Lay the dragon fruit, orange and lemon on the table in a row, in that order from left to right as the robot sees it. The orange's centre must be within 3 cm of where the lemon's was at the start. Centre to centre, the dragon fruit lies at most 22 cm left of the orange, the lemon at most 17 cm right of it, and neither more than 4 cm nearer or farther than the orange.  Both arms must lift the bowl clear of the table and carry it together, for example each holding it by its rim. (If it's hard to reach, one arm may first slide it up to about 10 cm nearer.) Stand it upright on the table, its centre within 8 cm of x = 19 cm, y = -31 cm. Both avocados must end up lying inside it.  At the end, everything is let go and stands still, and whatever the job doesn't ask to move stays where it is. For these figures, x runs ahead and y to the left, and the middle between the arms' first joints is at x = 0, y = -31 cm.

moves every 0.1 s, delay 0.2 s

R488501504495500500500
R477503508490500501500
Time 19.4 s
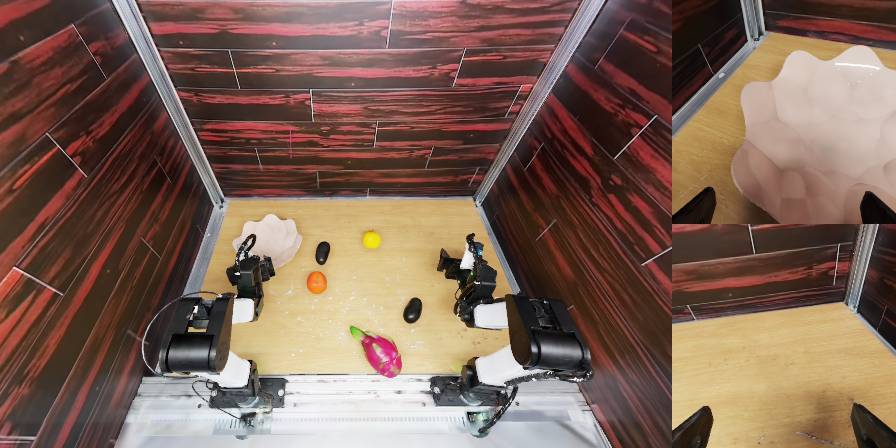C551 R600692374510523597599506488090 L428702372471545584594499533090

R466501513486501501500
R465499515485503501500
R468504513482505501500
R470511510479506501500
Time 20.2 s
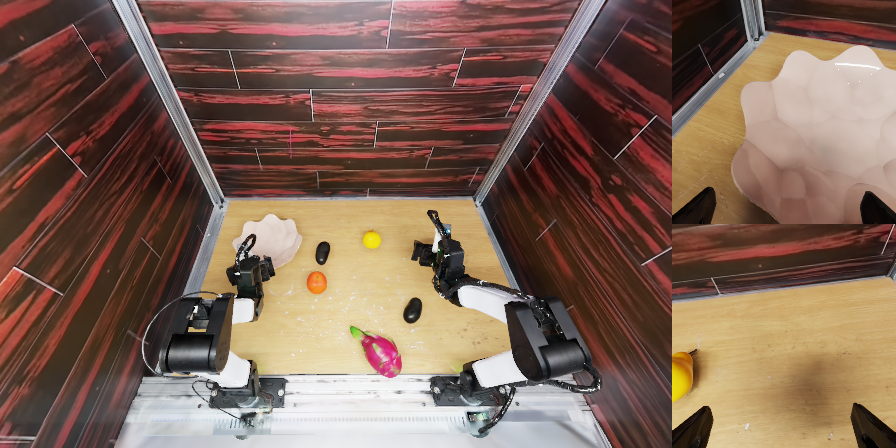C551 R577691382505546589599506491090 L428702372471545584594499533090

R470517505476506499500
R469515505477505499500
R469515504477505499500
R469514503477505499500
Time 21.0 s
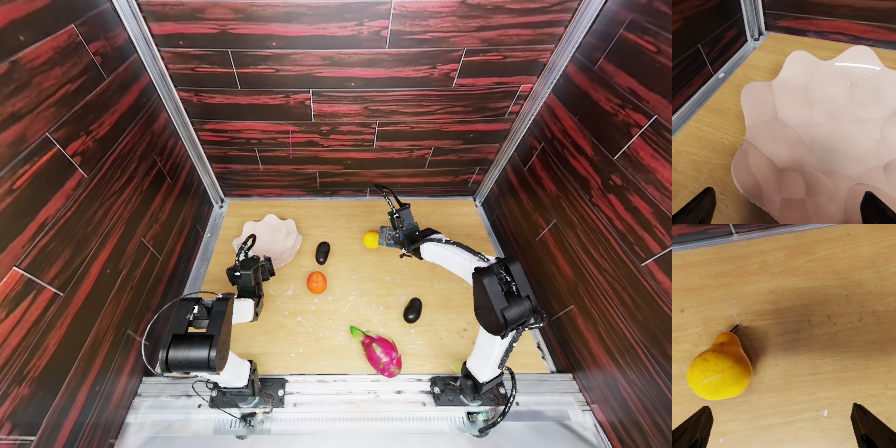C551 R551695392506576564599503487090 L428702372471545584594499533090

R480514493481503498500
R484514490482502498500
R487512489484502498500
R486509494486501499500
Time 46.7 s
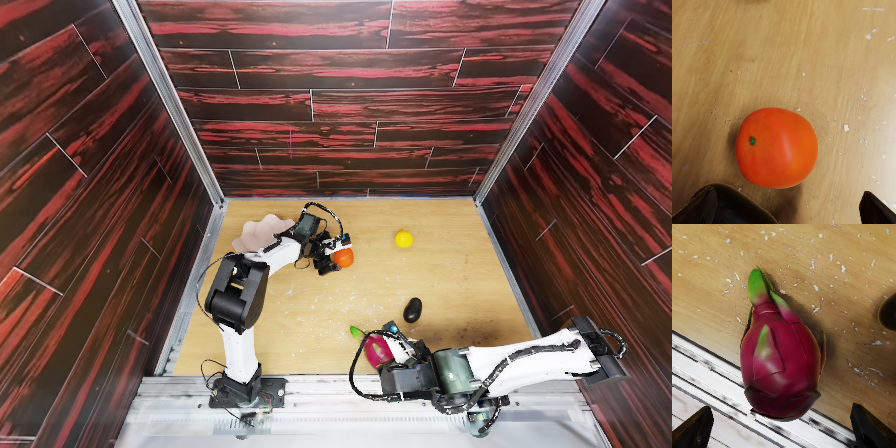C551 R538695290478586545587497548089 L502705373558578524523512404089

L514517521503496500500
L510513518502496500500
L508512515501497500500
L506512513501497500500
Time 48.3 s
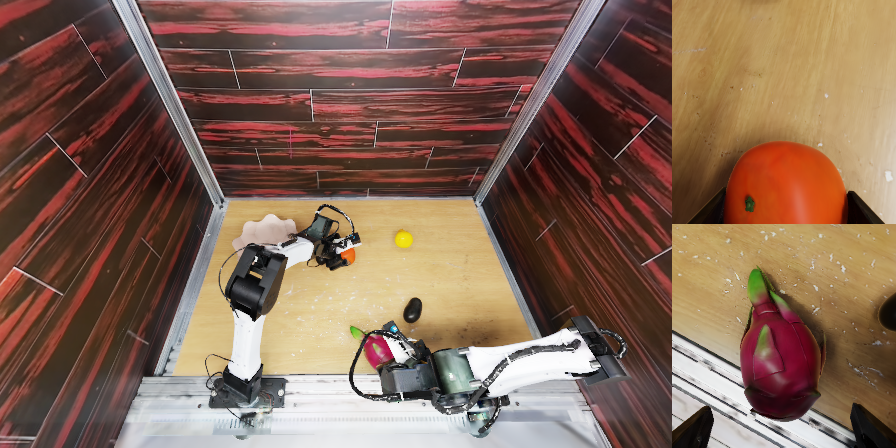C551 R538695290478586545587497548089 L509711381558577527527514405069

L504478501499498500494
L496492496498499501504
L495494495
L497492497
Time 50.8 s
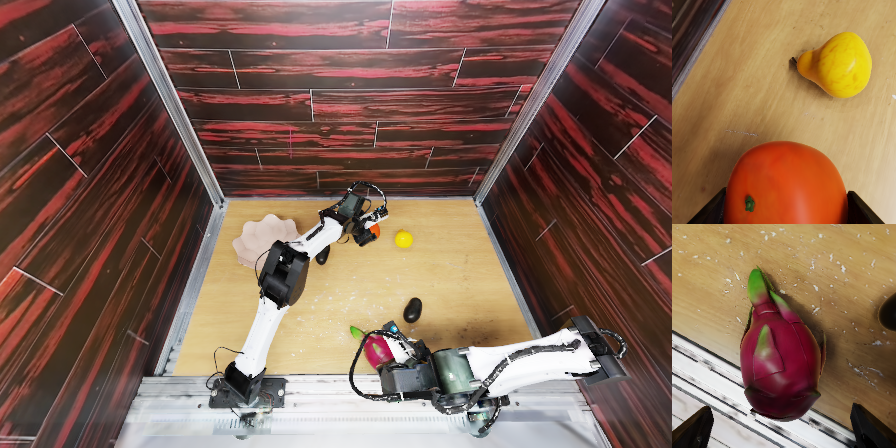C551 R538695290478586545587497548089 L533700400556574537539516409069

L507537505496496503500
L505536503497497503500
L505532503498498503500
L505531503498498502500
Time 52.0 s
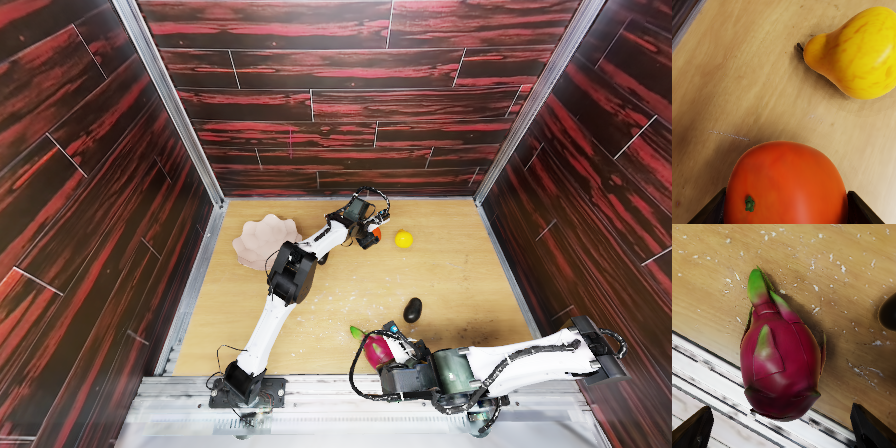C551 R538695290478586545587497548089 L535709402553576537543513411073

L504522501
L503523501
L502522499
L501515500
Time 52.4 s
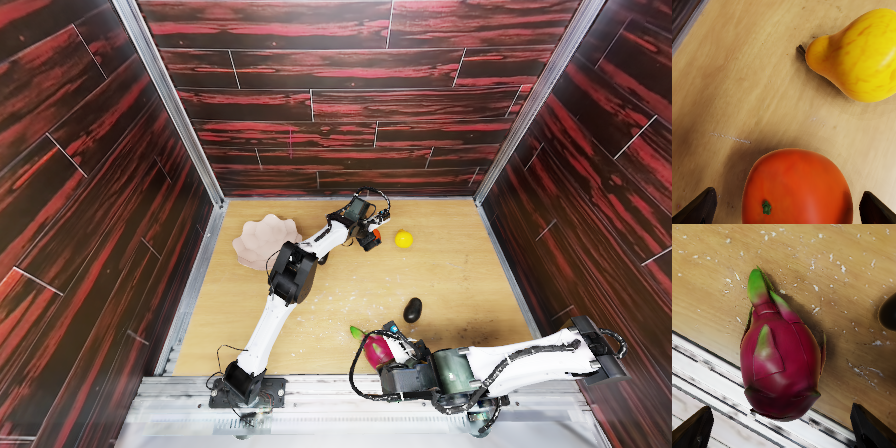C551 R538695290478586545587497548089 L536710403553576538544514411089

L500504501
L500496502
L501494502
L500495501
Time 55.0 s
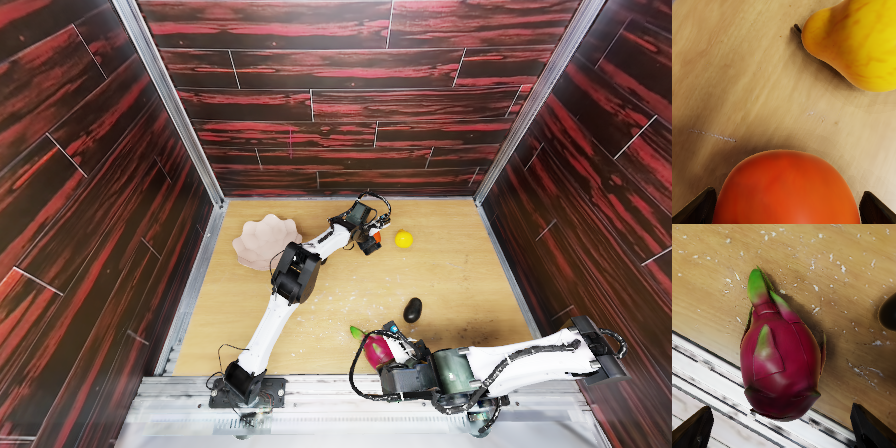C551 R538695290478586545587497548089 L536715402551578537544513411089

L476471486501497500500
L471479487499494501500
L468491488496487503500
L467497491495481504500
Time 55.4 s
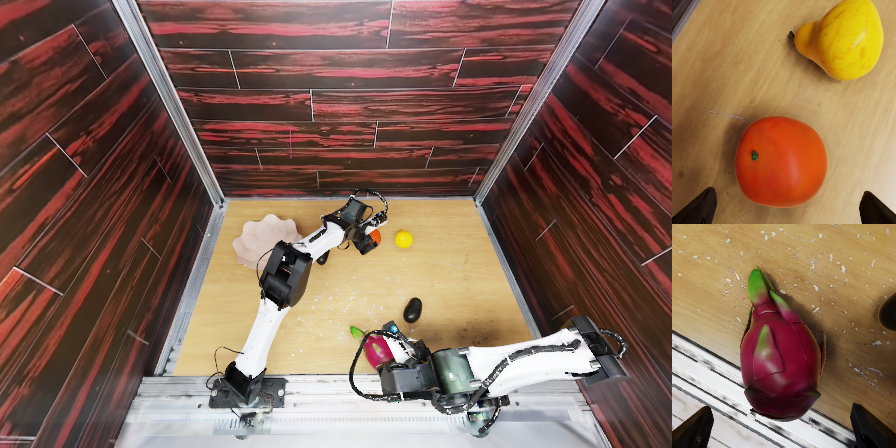C551 R538695290478586545587497548089 L530705396551578537545513412089

L466501491493476506500
L464501490492474506500
L464501490492473507500
L463502488492472507500
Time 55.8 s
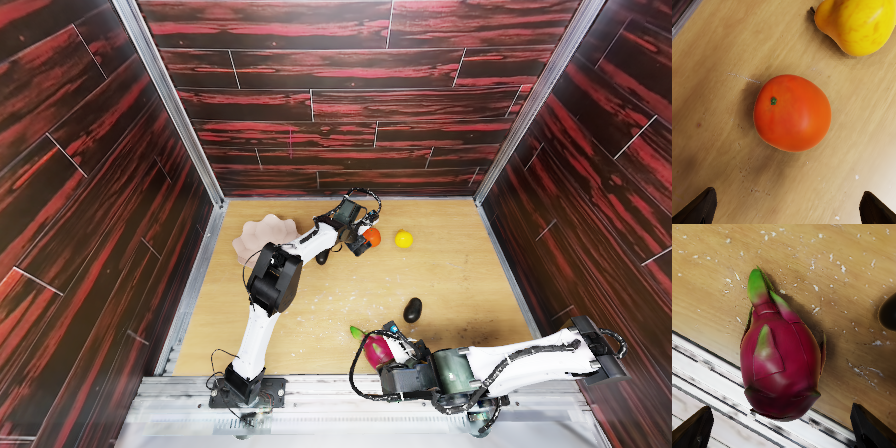C551 R538695290478586545587497548089 L522701392542581541558511419089

L462503487492472507494
L461505486492472507494
L461505486491472508493
L461505486491472508500
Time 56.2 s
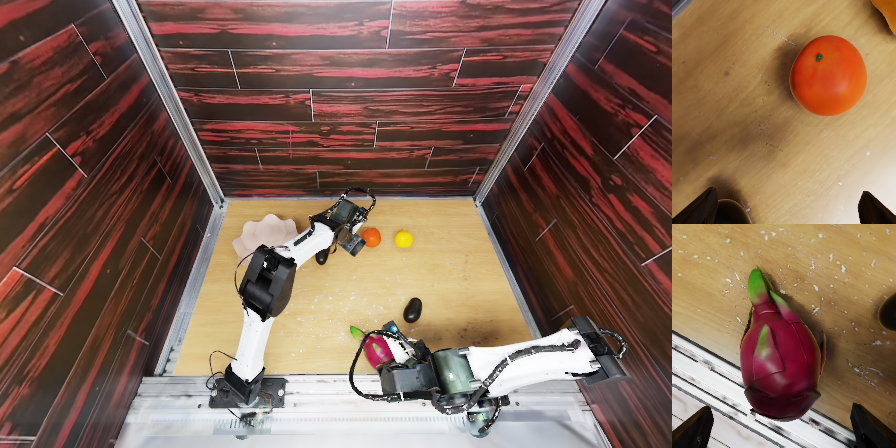C551 R538695290478586545587497548089 L513699390527586544576509436085

L461504485491472508500
L464502487493474507500
L470499490495479506500
L474497493497482506500
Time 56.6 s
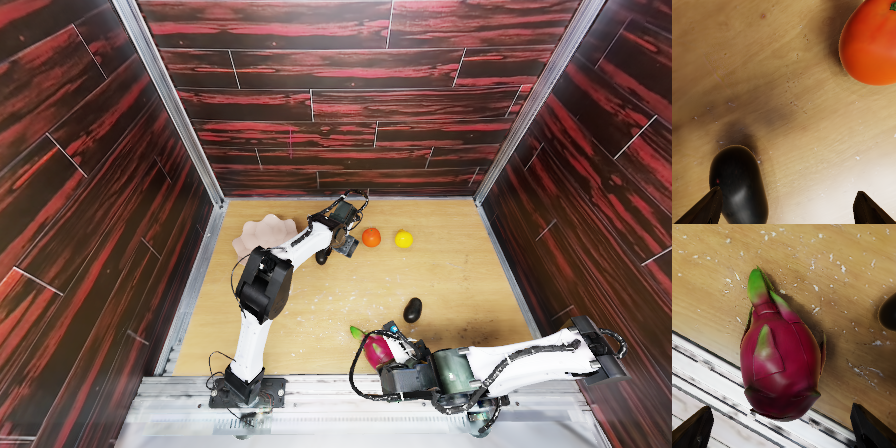C551 R538695290478586545587497548089 L504701386511591541589509456081

L477497495497484505500
L478496496498486505500
L481496498498488504500
L481497498499489504500
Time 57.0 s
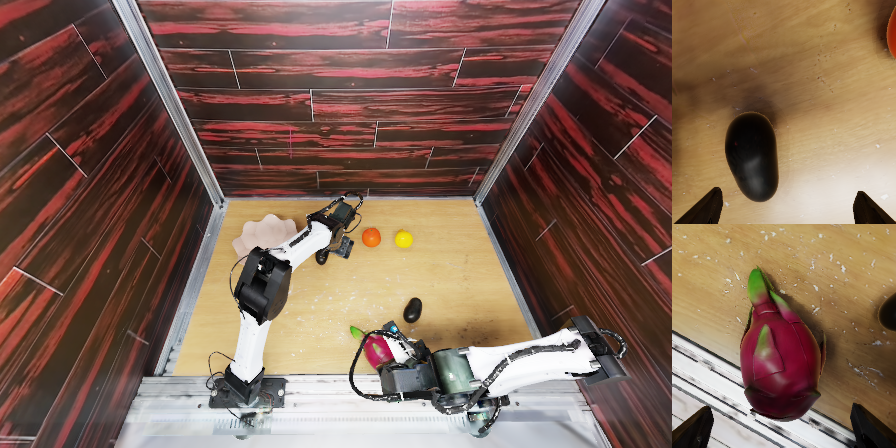C551 R538695290478586545587497548089 L498701383502593537595510470081

L482496499499490504500
L485497499499491504500
L486497500499493504500
L488497501500493504500
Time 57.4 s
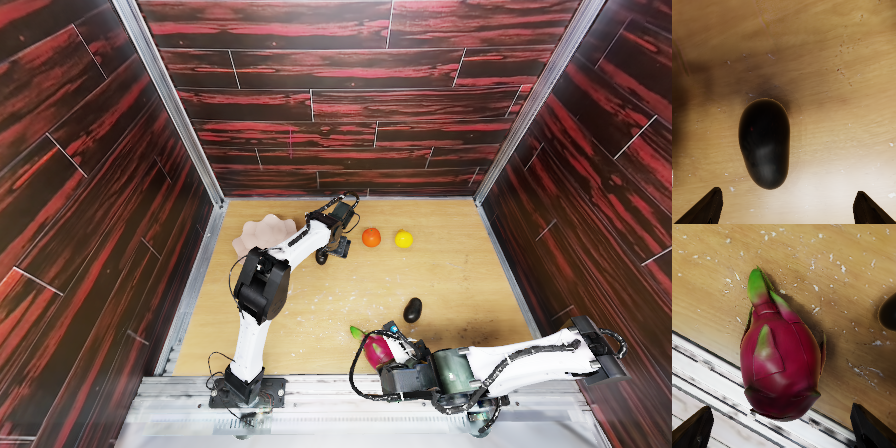C551 R538695290478586545587497548089 L495700382497594535597511478081

L488498501500494504500
L488499501500495504500
L490499501500496504500
L491499502500497503500
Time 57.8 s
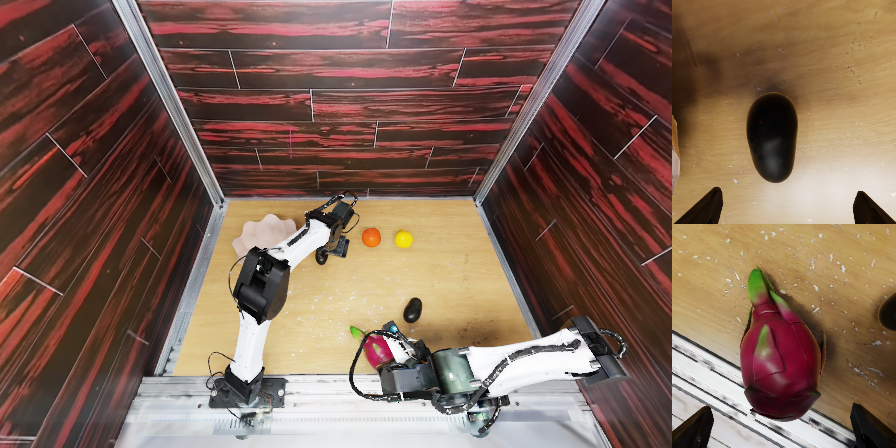C551 R538695290478586545587497548089 L494700381495594534598512482081

L491498502500497503500
L492498503501498503500
L492498503501498503500
L493499503501498503500
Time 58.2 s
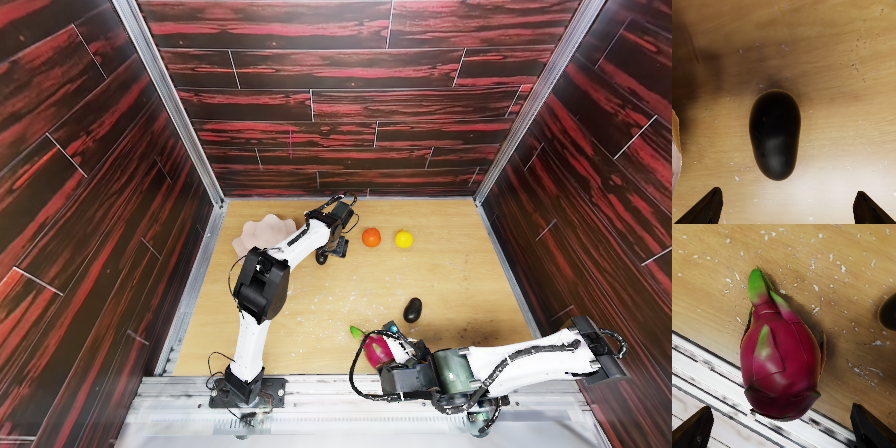C551 R538695290478586545587497548089 L493700381494594534598512483081

L495499502
L498500501
L499502500
L500503499
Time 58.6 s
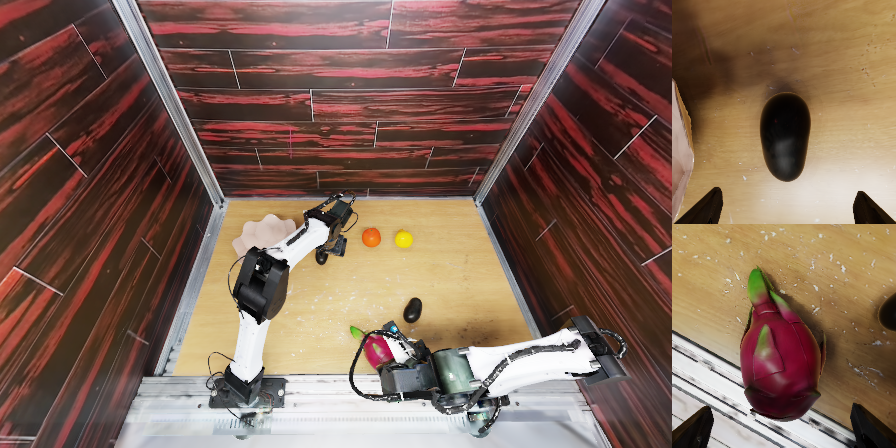C551 R538695290478586545587497548089 L491699382492593535598514485081

L501503499
L501503499
L501503499
L501503499
L501503499
L501503499
L501503499
L500503499
L500503500
L500502500
L500502499
L500502499
L500502500
L500502500
L500502500
R497512502500501500500 L499513501499500500500
R495523503500502500500 L497524504498500500500
R492535509 L496535508
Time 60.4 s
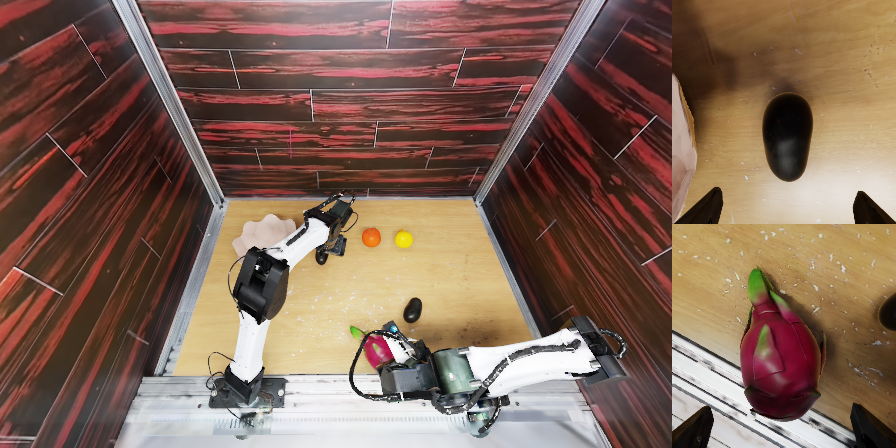C551 R537695290478586545587498548089 L491699382491593535598515485081

R490539514 L495541512
R486535517 L496538513
R483530515499499504500 L498531513
R483522511499498504500 L500521512
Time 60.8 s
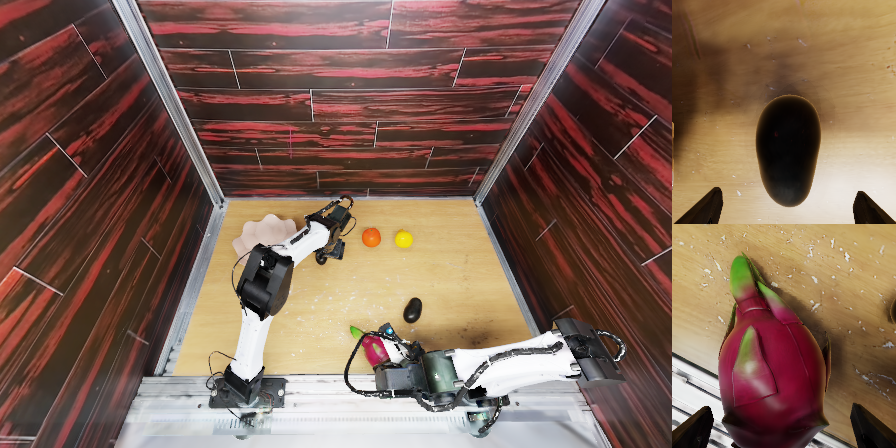C551 R538706293482587546589494546089 L489708383489594533598516486081

R486518508500498503500 L501516510
R489512506500498503500 L501512507
R492509504 L500511505
R495507504 L499510503
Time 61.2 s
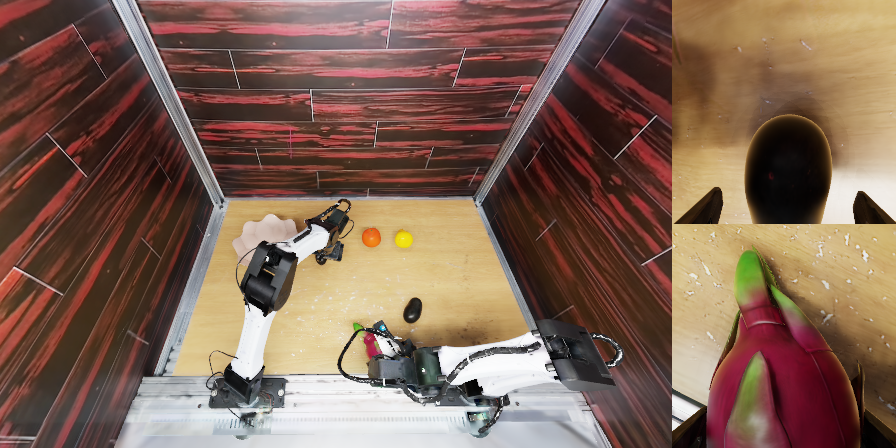C551 R534713297481587546589495546089 L489714386490594534598515487081

R496506503 L499510502
R498506502499499501494 L499509501498501500494
R499506501499499500494 L499509500498501500494
R499505500499499500488 L499508500498501500488
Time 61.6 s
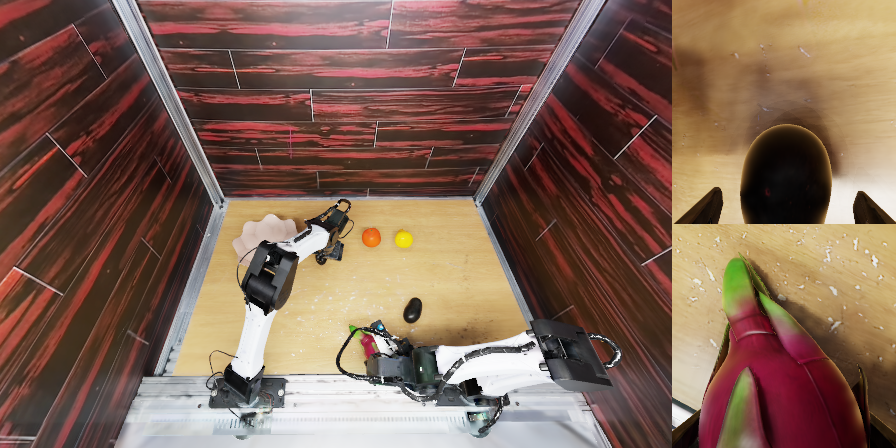C551 R533714298479586546588497547088 L489715387491593534598515487079

R500505500499500500488 L499506501499501500488
R500505500499500500488 L499505501499501499488
R500505500499500500488 L499505501499501499488
R500491502499500500494 L499495500499501500488
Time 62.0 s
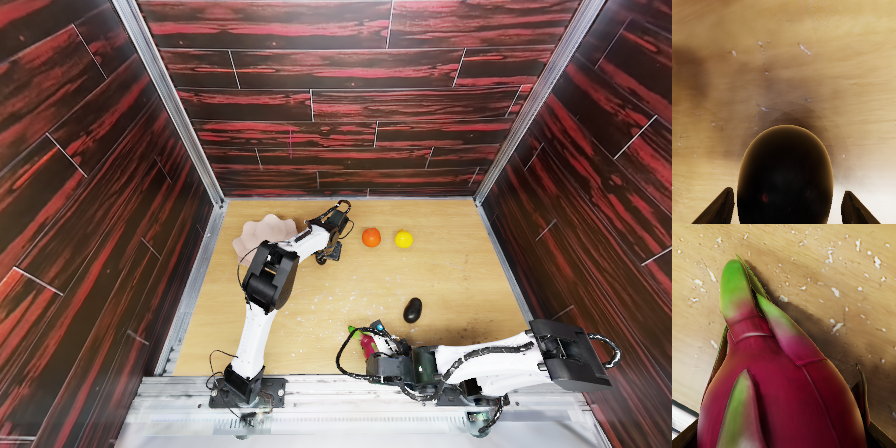C551 R532714298479586546588497547079 L489716387490594534598515487064

R500477503499501500494 L499484499499501500488
R497467513499502500494 L499472499499500500488
R494460522500503500504 L499461501500499500488
R495469518 L499465501501499500488
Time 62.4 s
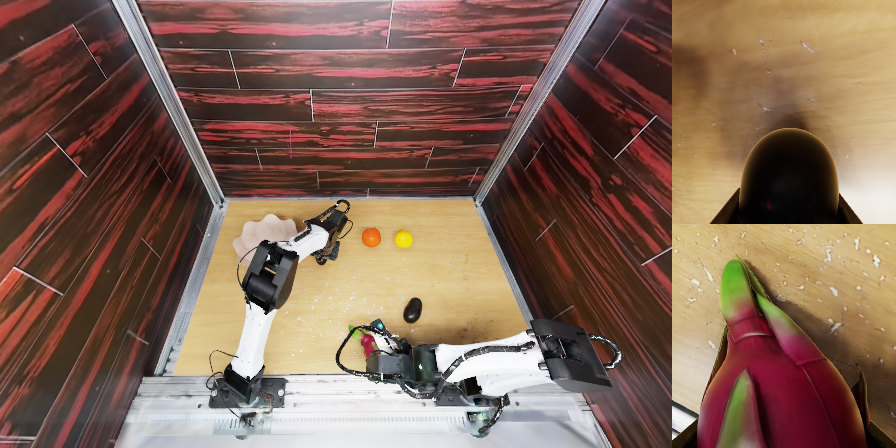C551 R533713298479587545589497546079 L489716387490594533598515486049

R499481508 L498474499501499500488
R503491500 L497482497501499500494
R501491499 L498482499502499499494
R499490500 L499481500502499499494
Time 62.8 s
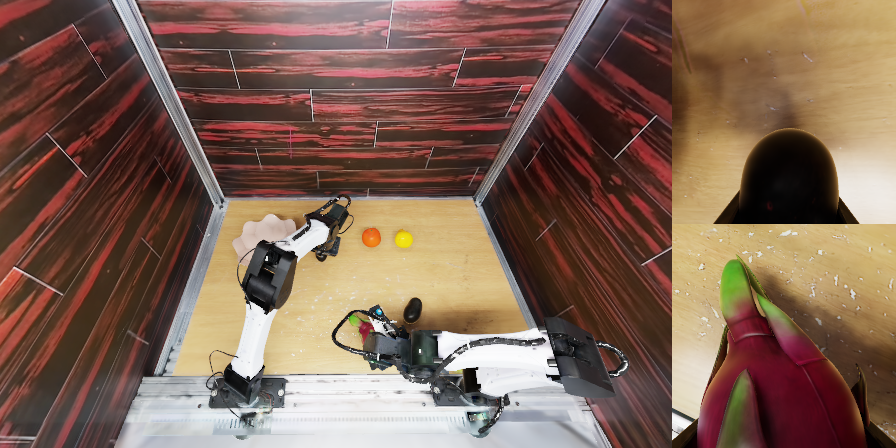C551 R531706304481587545590498543079 L489711387490594531598515486047

R498490500 L500482501503499499504
R497490501 L501483503503499498500
R497492501 L501487504503499498500
R498495501 L501494503
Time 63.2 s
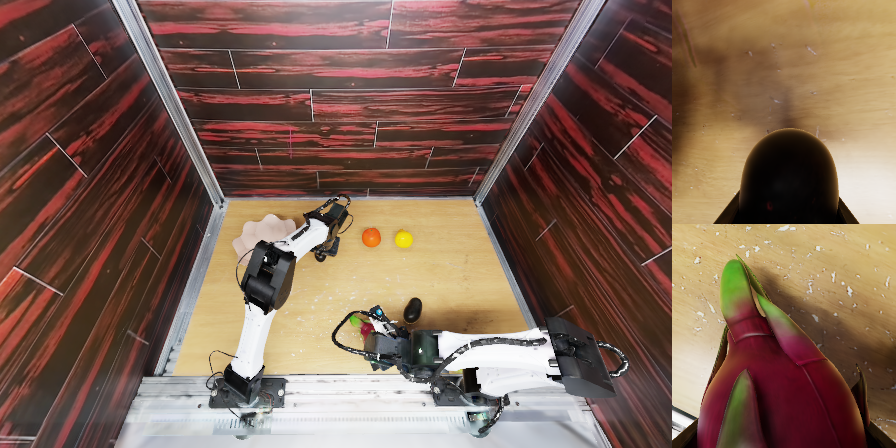C551 R532706304482587545590496544079 L488709386490595531598515486047

R500498500
L500503500
L500503500
L500503500
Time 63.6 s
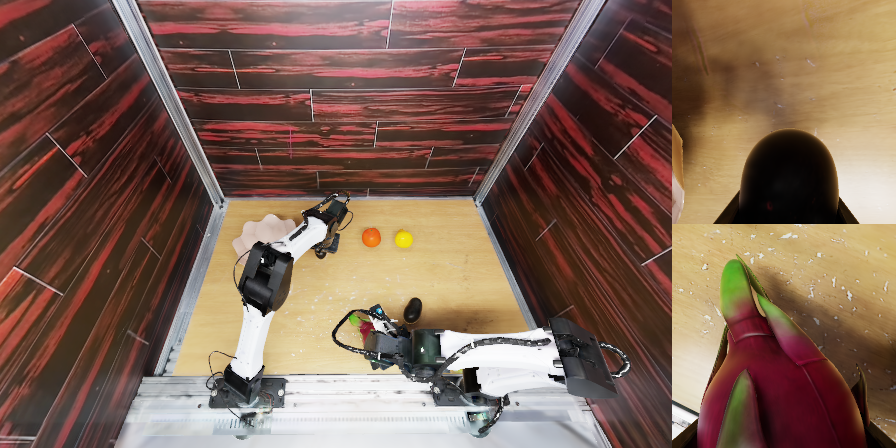C551 R531704304481587545590497544079 L488706387491594533598514487047

L500503500
L500503500
L500502500
L500503500
L500502500
L500502500
L500502500
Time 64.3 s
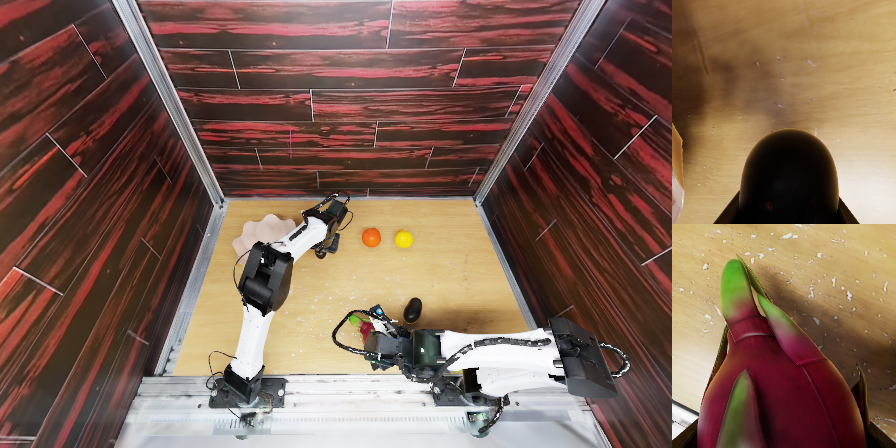C551 R531704304481587545590497544079 L488706387491594533598514488047

L500502500
L500502500
L500502500
L500502499
L500502499
R496500513 L500492500
R493499525500501500500 L500482500
R490499537500503500500 L497471500500499501500
R487501540499502500500 L494465499500498501500
R486503539498501500500 L485467497499497501500
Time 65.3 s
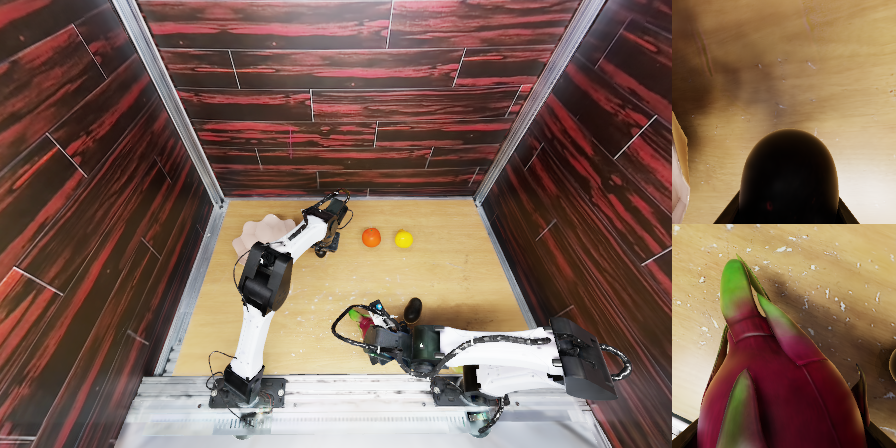C551 R531703309482586547591496542079 L489703388491594534598514488047

R485503539498500501500 L477468496498496501500
R484502540498500501500 L469473496498496501500
R484503540498500501500 L465473497499497501500
R484503540497500501500 L465477497500498500500
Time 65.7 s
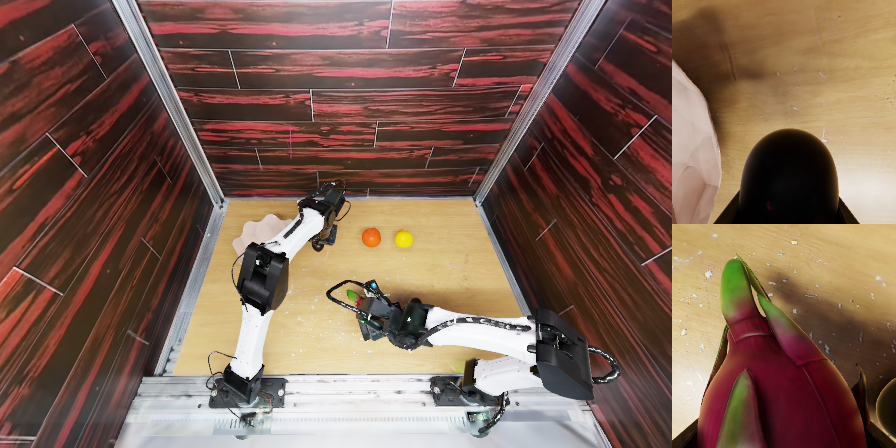C551 R528702323486586549593495535079 L485696389489594532599514491047

R484504540497500501500 L466481498
R485504540497501501500 L466489497500500500500
R485504540497501501500 L467496497
R486505540497501501500 L468500499501501500500
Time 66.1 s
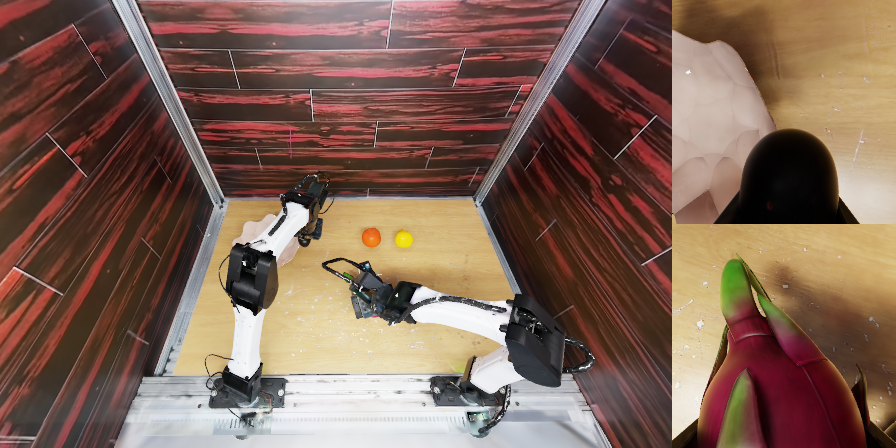C551 R524701337488586550595495531079 L473692391487594531599514497047

R487506540497501501500 L470500501502501500500
R489507539497501500500 L470499503503501499500
R489508539497501500500 L471498504503501499500
R490509538496502500500 L471500504503501499500
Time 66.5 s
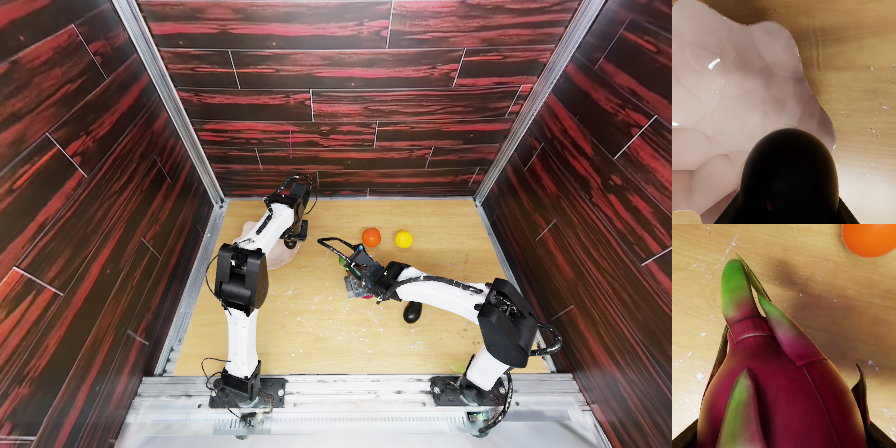C551 R520700351489585551596496527079 L460694390485595528599515501047

R491510538495502499500 L471501504503501499500
R492511538495502499500 L472503504503501500500
R493513537495502499500 L472504505504501500500
R494515537494502499500 L473505506504502500500
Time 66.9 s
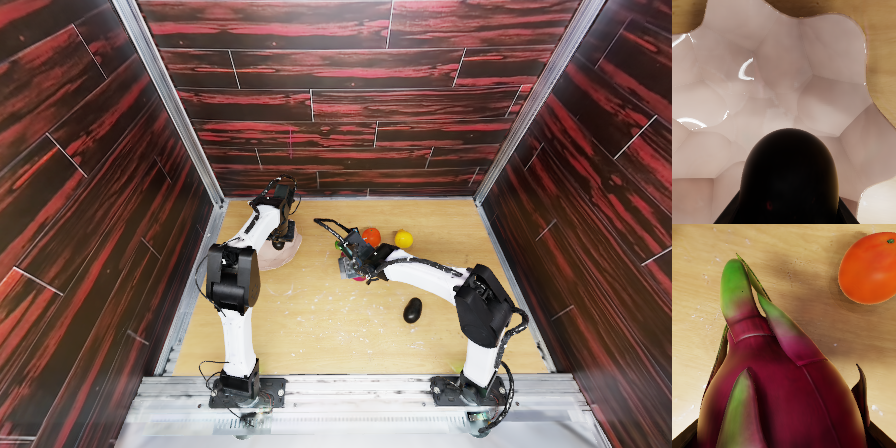C551 R515698366490584553597497522079 L449698391485595528599515504047

R494517537494503498500 L474506506504502500500
R494520537494503498500 L475508507504501500500
R495524535494503498500 L477513508503501500500
R497529533493503498500 L481518507503501500500
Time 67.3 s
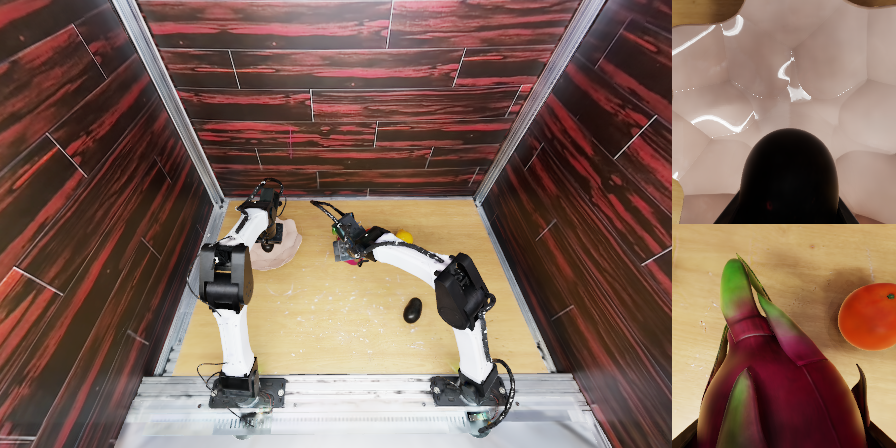C551 R511697380492584554598498518079 L439702391484595528599515507047

R499532530493503498500 L486523507
R501530520493502498500 L492523505
R503533513494501498500 L497522505500503499500
R502533509494501499500 L500519504
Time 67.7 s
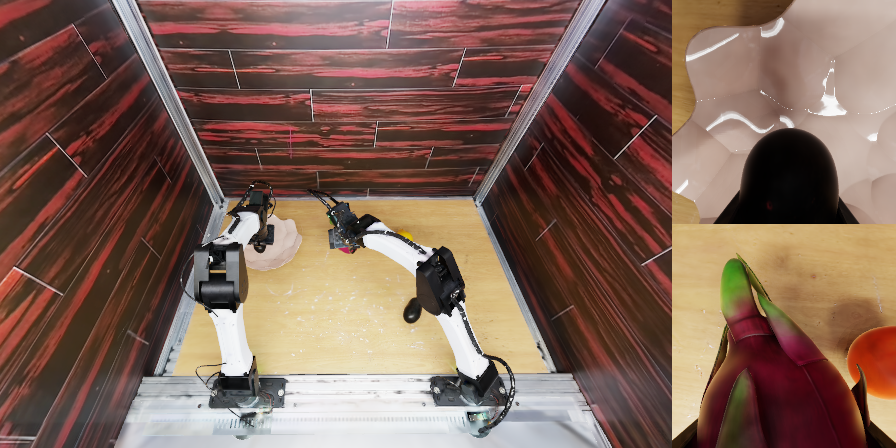C551 R508701392495584554599498513079 L431705393483594530598515510047

R501532510495501499500 L501519502
R501530510495501500500 L501518501
R503529507495501500500 L501518500
R504527504495501500500 L501517499498502500500
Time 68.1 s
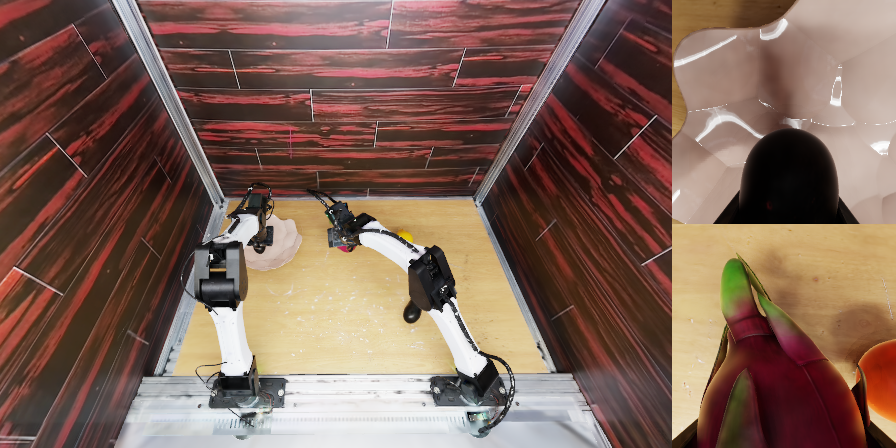C551 R507706396496585553599497512079 L431708394484593532599514510047

R504526503496500500500 L501516499498502500500
R503525503496500500500 L501515498497502500500
R502525503496500501500 L501515499498502500500
R502527503496500501500 L501515498498502500500
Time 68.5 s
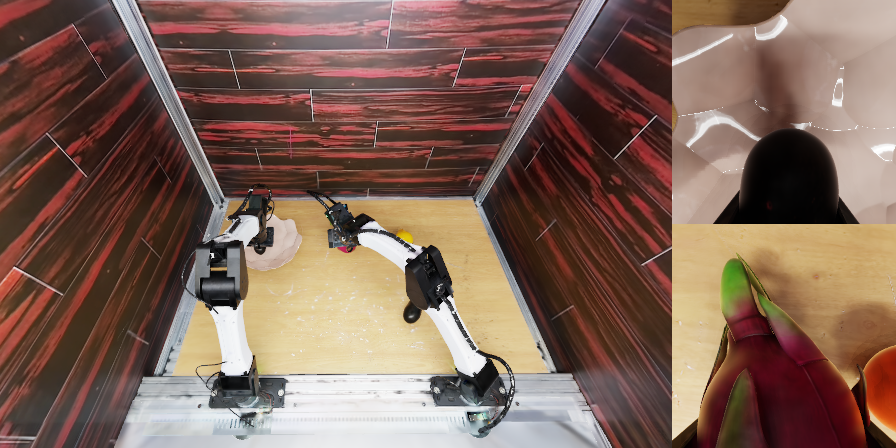C551 R508708397497586552599496512079 L430710395484593532599514510047

R502526504497500501500 L500515498
R502525503497500501500 L500514498498502500500
R502523502497500501514 L501513498497502500518
R503524501496500500511 L501512498497502500518
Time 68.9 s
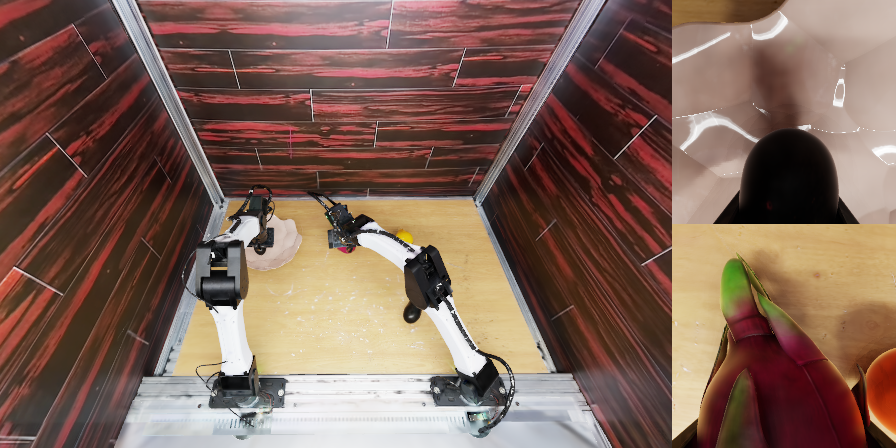C551 R508710398497585552599496511079 L430711395484593532599514510047

R504524500495500500508 L501511498497502500512
R504524500495500500500 L502510498498502500500
R504522499496500500500 L502509498
R502515499497500500500 L502508498
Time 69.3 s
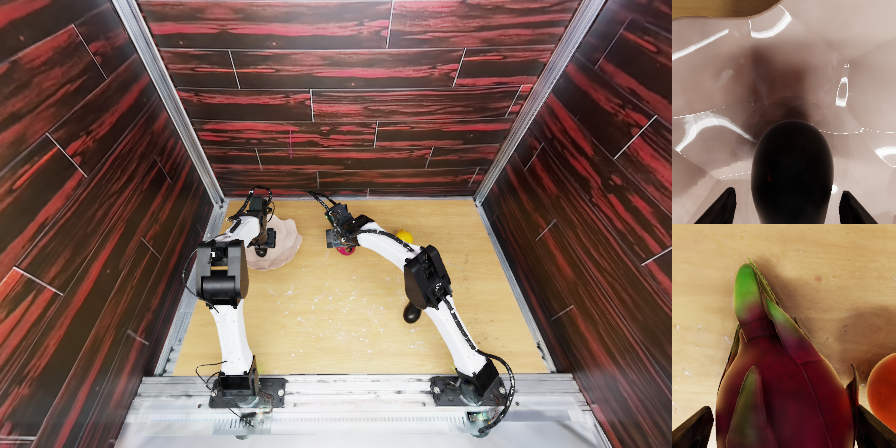C551 R508711398497585552599497511089 L430712395484593532599514510063

R500507498 L502507498
R499502499 L501505498
L501503499
hold
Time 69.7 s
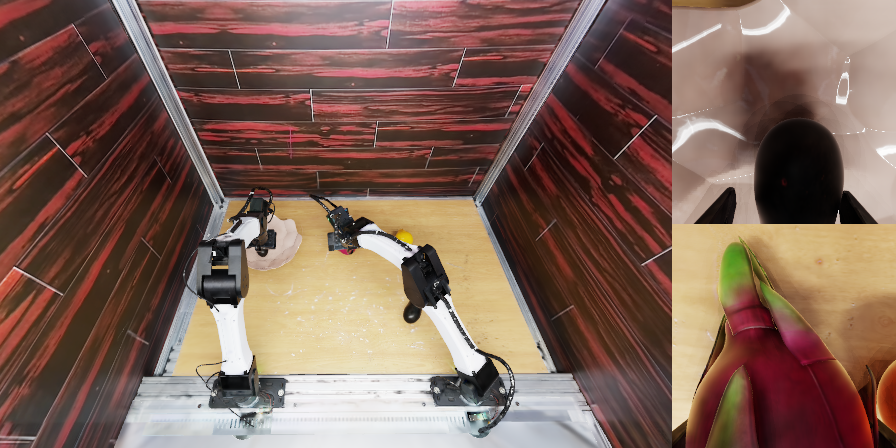C551 R509716398497587549599497511089 L430714395484594531599514509063

hold
hold
R500491497 L502491496
R500483495 L504482493
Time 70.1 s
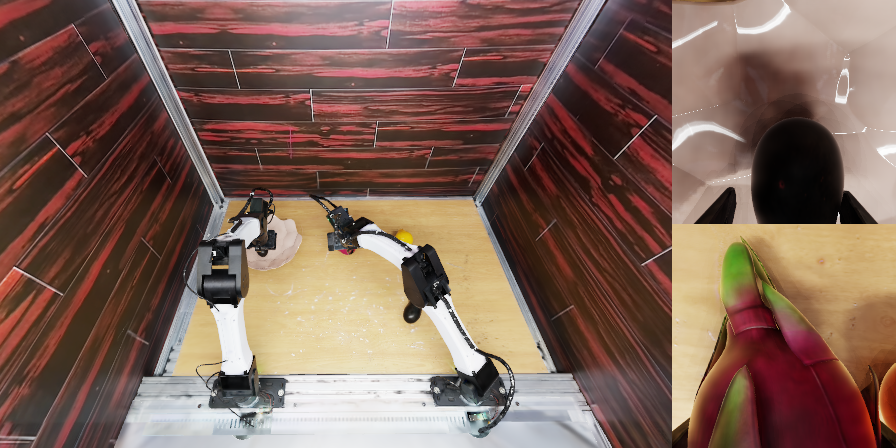C551 R508716398497587549599497511089 L430714394484594531599514508063

R501475493 L506470489
R502466492 L507458486
R502454491 L506448484503498498500
R500442491502500502500 L505444484506495495500
R493434490504500505500 L501450482508490489500
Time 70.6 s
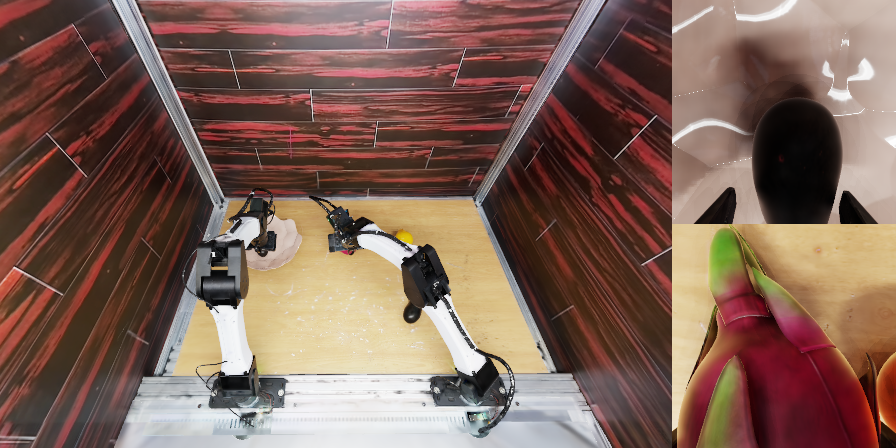C551 R510716396499589546599495511089 L431712391485595527599514508063

R487433488505501507500 L499460478508487484500
R477444485506502512500 L494471474507484481500
R470456483506503517500 L491475474508483479500
R465468484506504521494 L492477477509483479500
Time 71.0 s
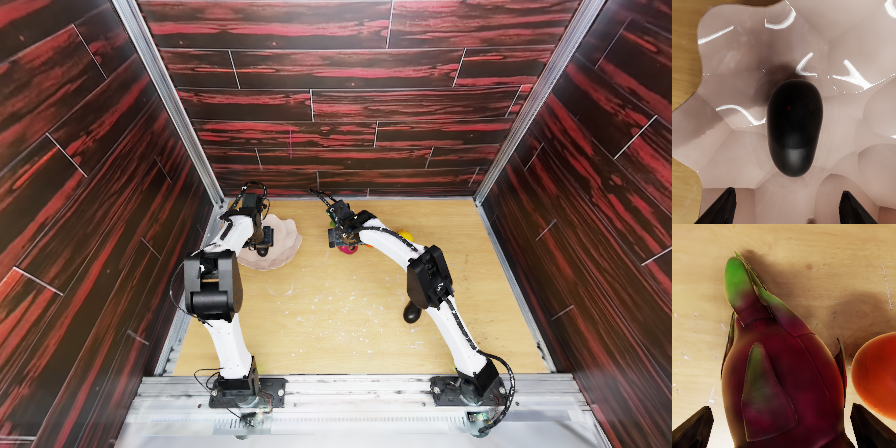C551 R509705395497588548599497511089 L432700387491594533599504514063

R462476487507504524494 L493476480511483478500
R459479493508505526488 L493477484513483478494
R457479495509505528488 L492478485514483478494
R454479497510505529488 L491480486514484479493
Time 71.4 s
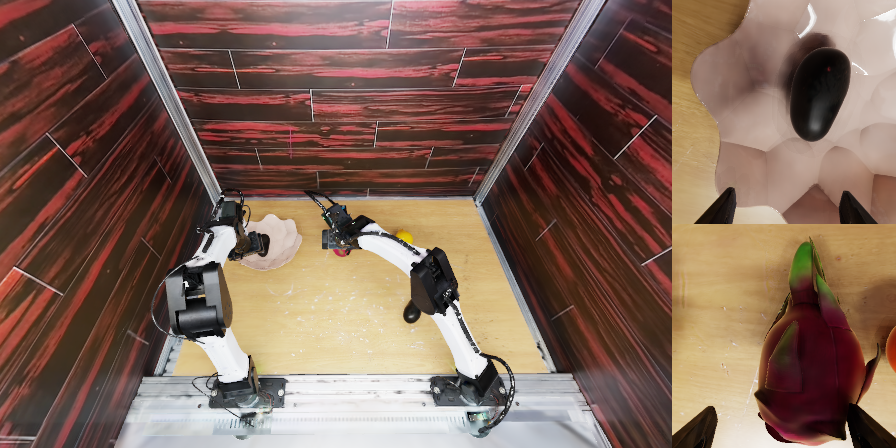C551 R501703389487586550599511507082 L427698377503593536594485531063

R453481496510504530488 L491480487514484479500
R451483495509503530488 L491481488514485479495
R451488493508503530488 L491482488514485479500
R464491494504501522491 L496482495512490485500
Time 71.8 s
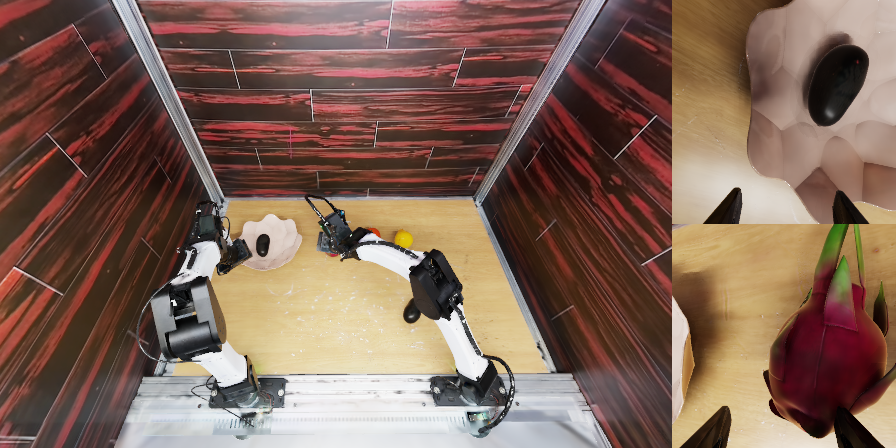C551 R491703389473576558595532503063 L422697370514588544581464545055

R469496492503501519500 L497483497512490486500
R474499494502502517500 L496484498512491487500
R477500497503503516500 L496486495512491487500
R478502496503502513500 L493488497511491488500
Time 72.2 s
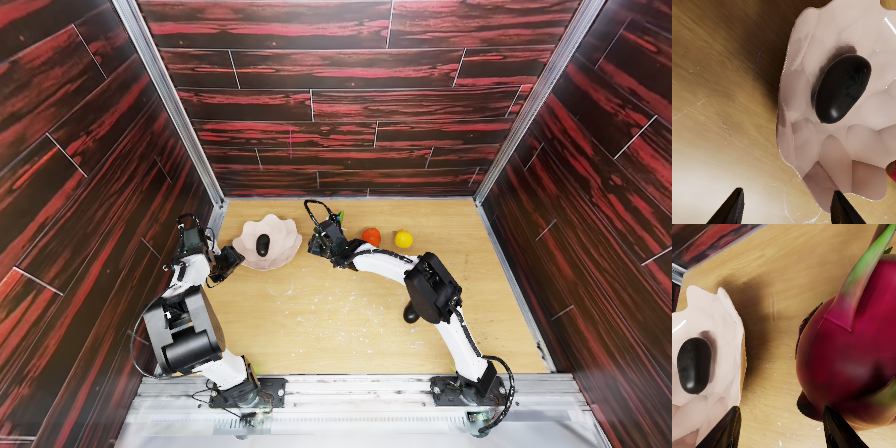C551 R480701387458566563586551504052 L419696366522582553568449552053

R481502497502501511500 L497488501511492489500
R484501497502501509500 L499489504510494491500
R487500497502501508500 L499488504509495493500
R488501497502501507500 L499488506509495494500
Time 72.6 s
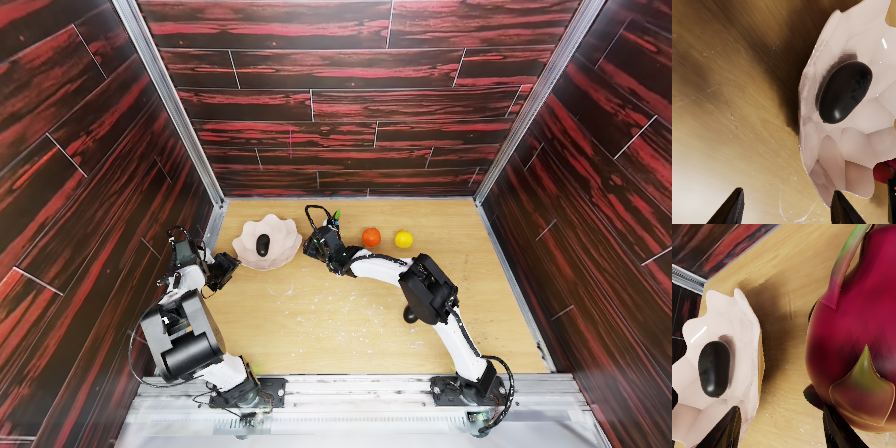C551 R475702386453559565580561503052 L417698363526577559556439556053

R487501496502501507500 L499489507509495494500
R487500497502500506500 L500490507508495495500
R489499497502500505500 L500489508507496495500
R491498497502500504500 L500488507507497496500
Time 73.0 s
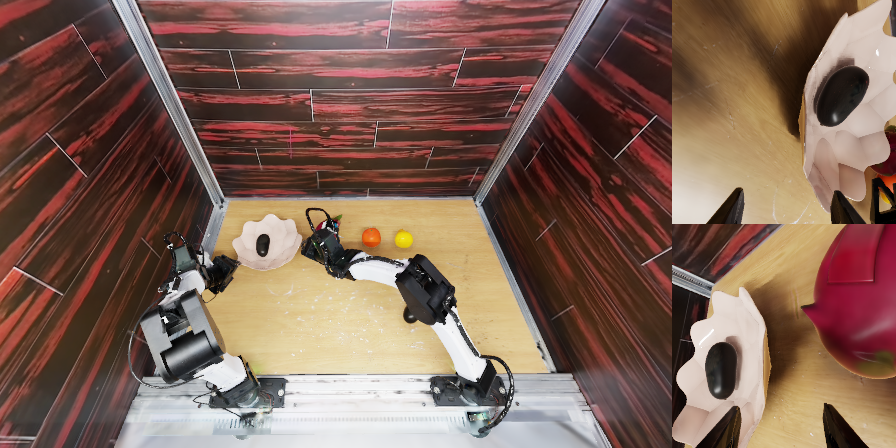C551 R473703386450556566576565502052 L417700363528573563549433556053

R492498497502500504500 L499489507506497497500
R493499497501500503500 L500490504505498498500
R493499497 L499490504504498498500
R494500497 L500490503504499499500
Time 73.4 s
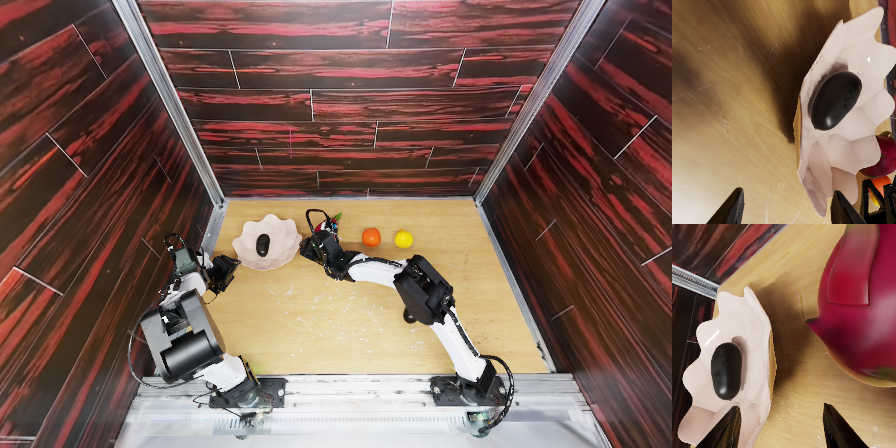C551 R472703386449554567574567503052 L417699364528570566546430555053

R494499496 L500490503503499499500
R494498497 L499491502503499500500
R495498497 L499491502
R497499499 L499493502
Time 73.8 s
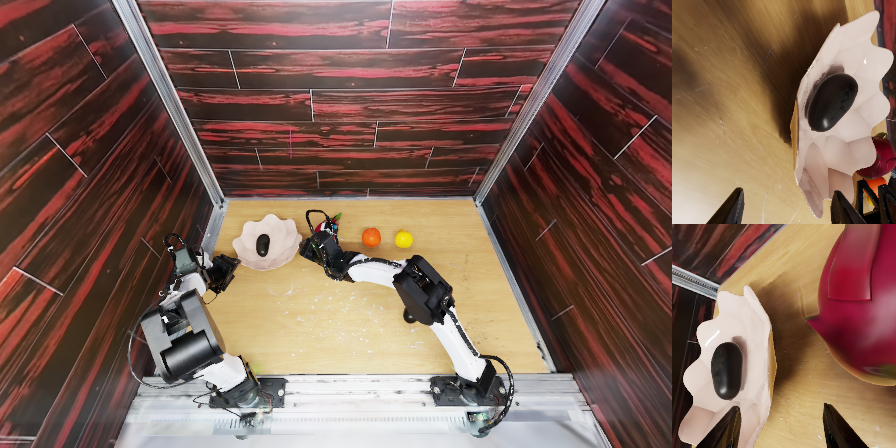C551 R471703386448554566574568502052 L417699365528569567544429555053

L500496501
hold
hold
R501499501
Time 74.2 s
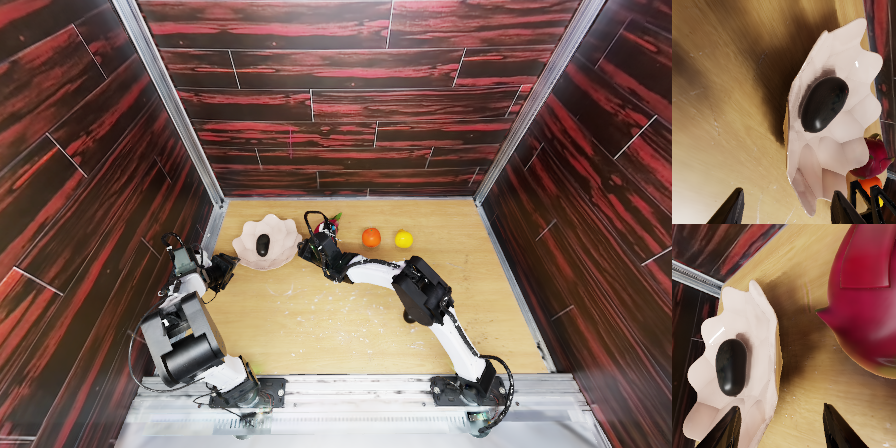C551 R470703385447553566573568503052 L416697365527568568544428554053

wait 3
R495503509 L501508507
R489506516 L502516514
R483510523 L504525521
R483514525 L506533525
R487513521 L505530523
